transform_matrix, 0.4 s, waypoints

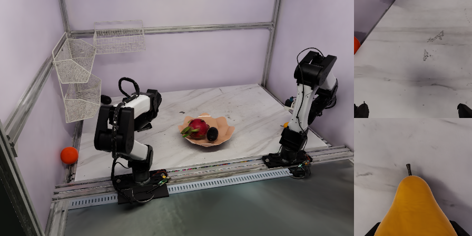R 182 -453 33, 32 29 -90, 65 -76 0, 67. L 192 336 109, 51 48 -72, 51 -84 -19, 92. Camera -787 325 742, 84 -17 -51, -20 -98 0
right matrix: 0.683 0.654 0.324 0.182 0.589 -0.756 0.286 -0.453 0.432 -0.005 -0.902 0.033; gripper: 0.067
left matrix: 0.690 0.514 0.510 0.192 0.269 -0.836 0.478 0.336 0.672 -0.193 -0.715 0.109; gripper: 0.092

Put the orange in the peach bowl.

right matrix: 0.685 0.651 0.328 0.183 0.585 -0.759 0.287 -0.425 0.435 -0.005 -0.900 0.079; gripper: 0.056
left matrix: 0.478 0.787 0.391 0.193 0.402 -0.591 0.699 0.410 0.781 -0.177 -0.598 0.094; gripper: 0.093
